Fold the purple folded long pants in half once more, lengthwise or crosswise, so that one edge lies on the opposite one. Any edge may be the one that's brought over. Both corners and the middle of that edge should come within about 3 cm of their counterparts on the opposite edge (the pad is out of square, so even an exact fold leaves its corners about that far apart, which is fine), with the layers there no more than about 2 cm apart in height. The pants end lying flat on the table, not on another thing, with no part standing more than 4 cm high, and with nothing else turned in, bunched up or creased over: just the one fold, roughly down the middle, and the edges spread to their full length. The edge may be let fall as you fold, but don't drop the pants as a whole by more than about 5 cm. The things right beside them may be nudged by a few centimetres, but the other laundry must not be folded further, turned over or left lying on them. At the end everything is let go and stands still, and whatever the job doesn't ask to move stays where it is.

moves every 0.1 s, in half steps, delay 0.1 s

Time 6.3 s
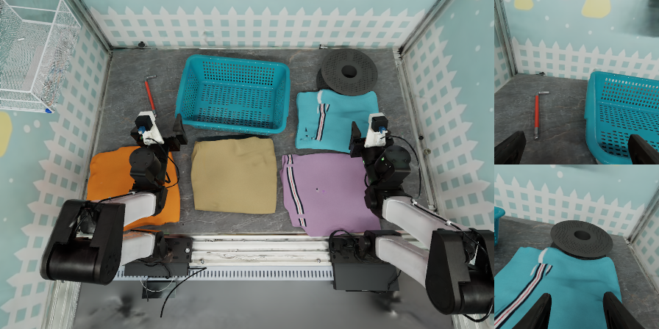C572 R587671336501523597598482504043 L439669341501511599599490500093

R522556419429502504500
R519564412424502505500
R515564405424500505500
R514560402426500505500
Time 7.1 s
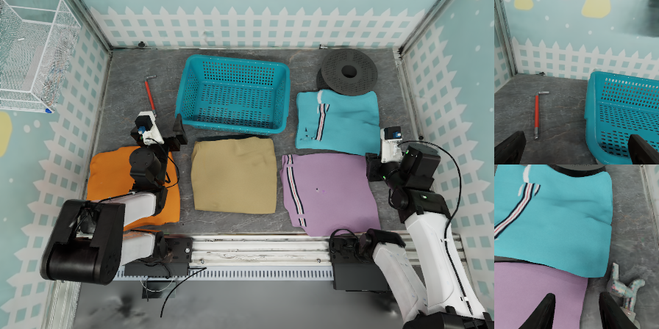C572 R596680313505573568599488505040 L439669341501511599599490500093

R509544403440498507500
R510544409445498506500
R505538419451498506500
R503530433459496506500
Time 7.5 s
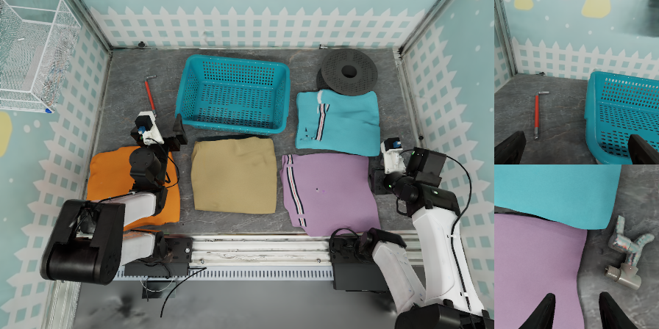C572 R599687300505589545600492505040 L439669341501511599599490500093

R504522445468498504500
R505514458475498502500
R505508466479498501500
R506506470484498500500
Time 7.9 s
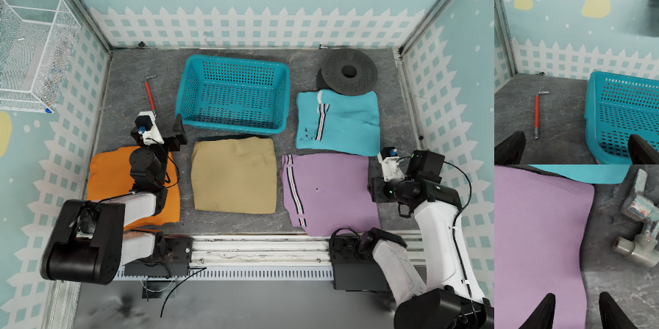C572 R599692292503596530600495507040 L439669341501511599599490500093

R507504475485500500500
R506504477485500500500
R504506476485500500500
R504506476485500500500
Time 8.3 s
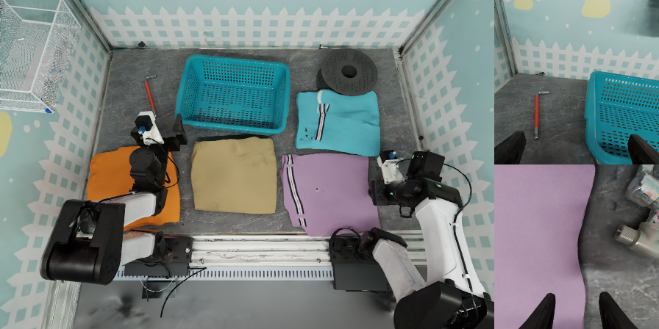C572 R600694289502597524600496506040 L439669341501511599599490500093

R503502480489500501500
R503500482491500502500
R500498485492498500500
R497498487494498500500
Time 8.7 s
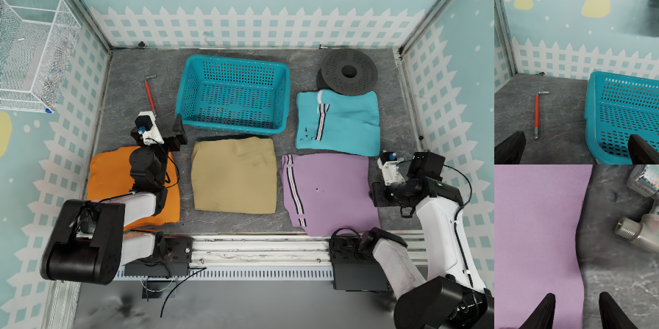C572 R601695288503598521600496506040 L439669341501511599599490500093

R497498489494498500500
R497498489
R498498491
R499496496
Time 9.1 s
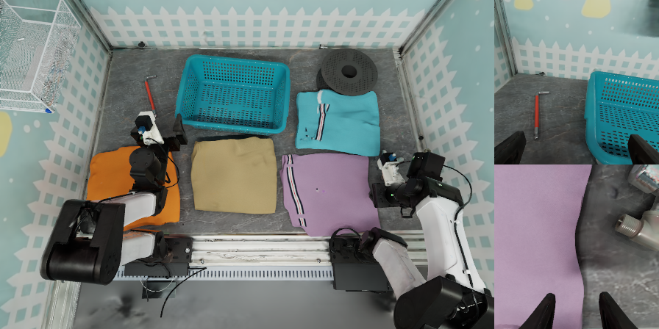C572 R601695287503598519600496506040 L439669341501511599599490500093

R500496500
R501496502
R501496504
hold
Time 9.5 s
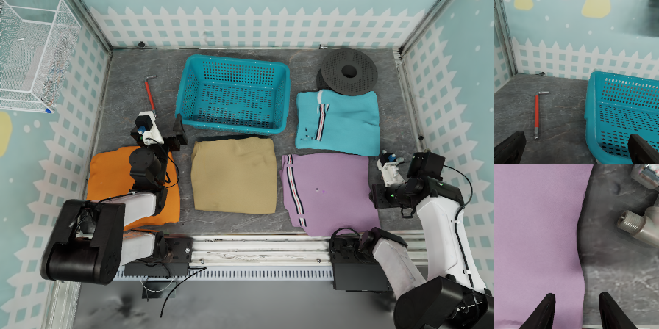C572 R601695286503598518600496507040 L439669341501511599599490500093

hold
hold
hold
R502516507492502500500
R503532513484504500500
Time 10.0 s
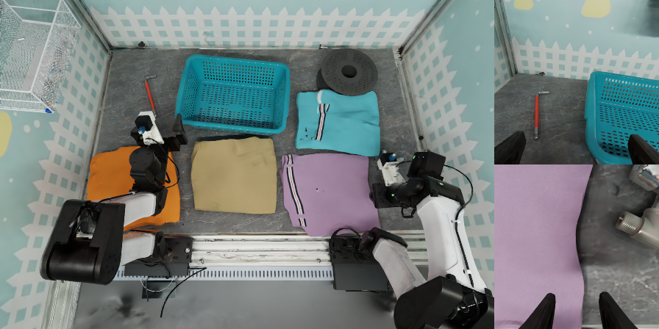C572 R601695286503598518600496507040 L439669341501511599599490500093

R502542515480506499500
R504542518482508497500
R507530519489508495500
R507520519495508495500
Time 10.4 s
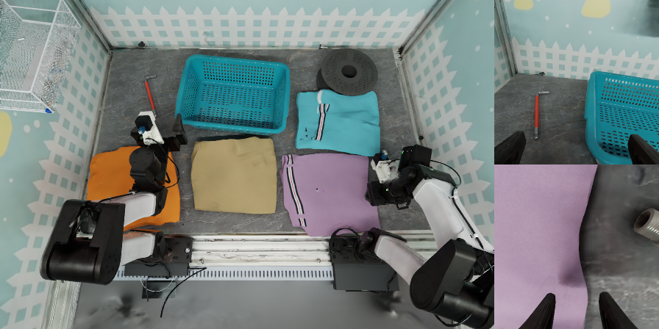C572 R600701287501600504600498507040 L439669341501511599599490500093

R505516514499506496500
R504516509
R501516504
R498520499
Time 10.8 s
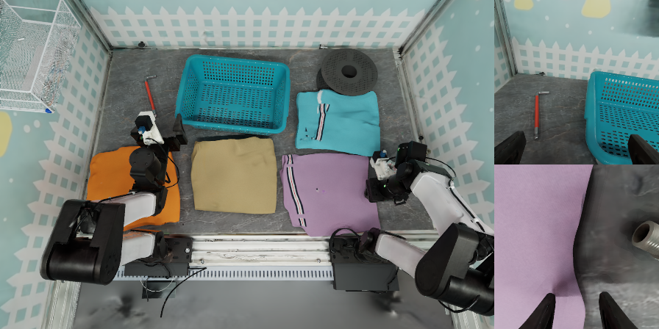C572 R601703289503600503600497505040 L439669341501511599599490500093

R497524495
R496528491
R495526488498502501461
R495518488498502501461
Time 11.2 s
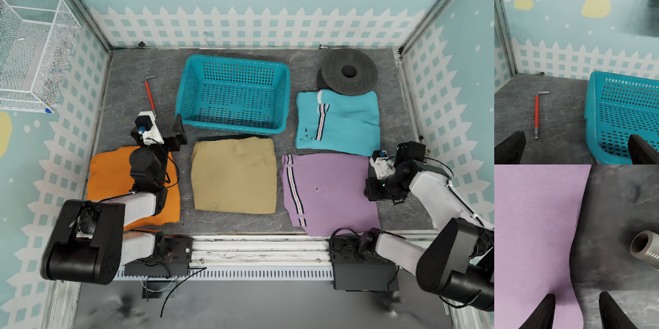C572 R602705290503600504600497505029 L439669341501511599599490500093

R495516486496502499483
R495516486496502499493
R495516486496502501493
R495516486496502501493
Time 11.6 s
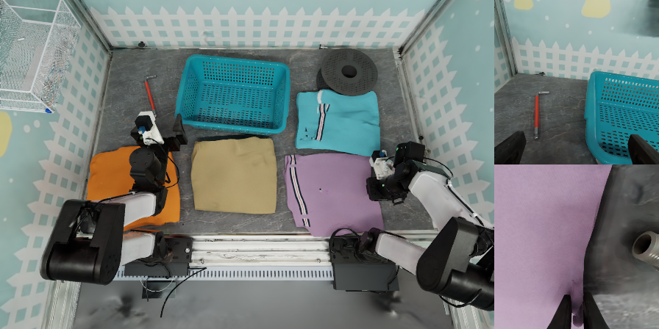C572 R602706290503600504600496505009 L439669341501511599599490500093

R495514486
R493514486
R495514486
R495514486
R495514486
R495514486
R495512486
R493512486
R494492492
R492470498
R485444502
R476420504
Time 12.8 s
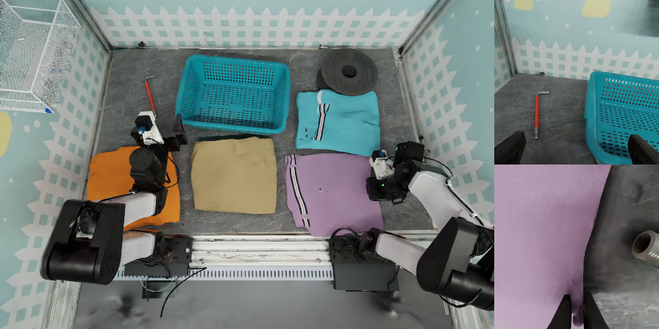C572 R602704290504600503600496504009 L439669341501511599599490500093

R464404505
R452400502
R445402498496508501493
R439402494496512501493
